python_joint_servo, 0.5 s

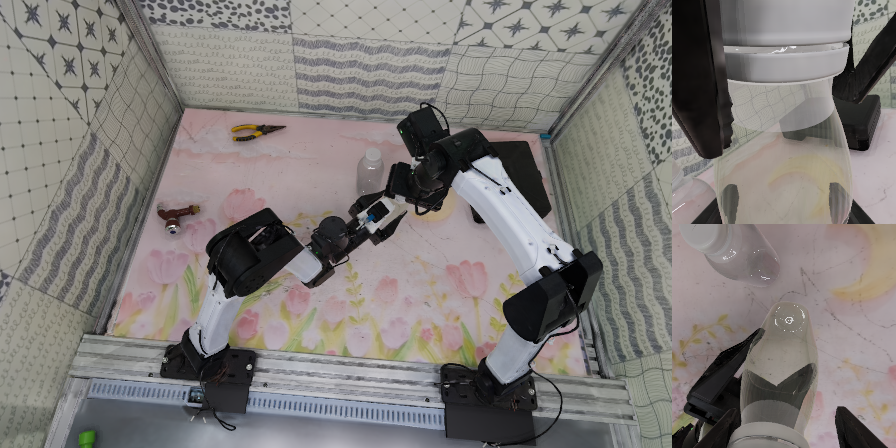R joints 31 104 106 -74 0 40, 343 -92 218, 25 17 -95, -13 -97 -20, 59. L joints -47 121 48 79 0 17, 365 -76 149, 69 -72 8, -68 -68 -26, 57. Camera -98 26 920, 46 3 -89, 8 -100 1
right.servo_j([0.541, 1.813, 1.851, -1.299, 0.002, 0.703])
right.gripper.move(0.059)
left.servo_j([-0.823, 2.120, 0.836, 1.386, -0.001, 0.297])
left.gripper.move(0.057)

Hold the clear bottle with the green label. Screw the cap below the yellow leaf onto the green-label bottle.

right.servo_j([0.528, 1.761, 1.950, -1.465, -0.009, 0.692])
right.gripper.move(0.060)
left.servo_j([-0.829, 2.134, 0.825, 1.338, -0.003, 0.229])
left.gripper.move(0.018)
